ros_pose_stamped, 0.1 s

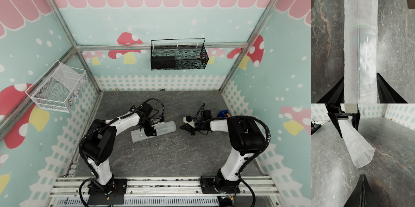R 339 -141 41, 16 89 -42, 98 -19 -2, 0. L 312 57 47, 3 -44 -90, -96 -27 10, 60. Camera -58 45 796, 63 0 -77, -1 -100 0
right_pose: {position: {x: 0.3393, y: -0.1413, z: 0.0405}, orientation: {x: -0.653, y: -0.535, z: -0.409, w: 0.347}}
right_gripper: {position: 0.0000}
left_pose: {position: {x: 0.3120, y: 0.0565, z: 0.0472}, orientation: {x: 0.784, y: -0.579, z: 0.146, w: 0.170}}
left_gripper: {position: 0.0595}

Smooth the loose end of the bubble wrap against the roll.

right_pose: {position: {x: 0.3392, y: -0.1410, z: 0.0406}, orientation: {x: -0.652, y: -0.535, z: -0.409, w: 0.348}}
left_pose: {position: {x: 0.2849, y: 0.0590, z: 0.0357}, orientation: {x: 0.785, y: -0.549, z: 0.030, w: 0.285}}
left_gripper: {position: 0.0425}
